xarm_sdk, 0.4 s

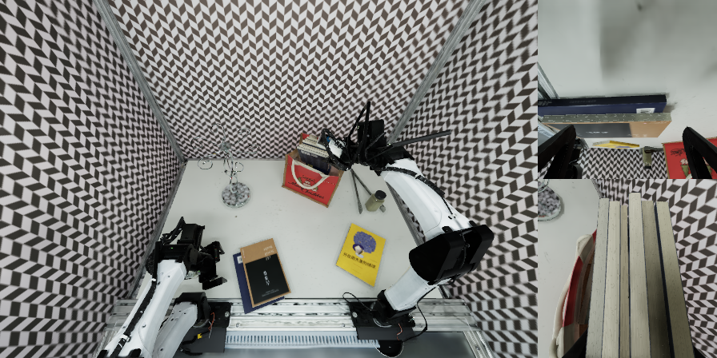R 476 -153 301, 67 45 -60, 75 -42 52, 50. L 138 240 68, 11 -40 -91, 97 23 2, 93. Camera -42 64 796, 63 1 -78, 0 -100 -1
right.set_servo_cartesian([476.4, -153.4, 301.3, 139.2, -37.7, 88.5])
right.set_gripper_position(455)
left.set_servo_cartesian([138.2, 240.4, 67.9, 178.8, 24.4, 103.1])
left.set_gripper_position(847)

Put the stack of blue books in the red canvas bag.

right.set_servo_cartesian([507.8, -174.7, 243.6, 151.2, -44.9, 81.0])
right.set_gripper_position(93)
left.set_servo_cartesian([138.2, 240.4, 67.8, 178.9, 24.4, 103.1])
left.set_gripper_position(850)
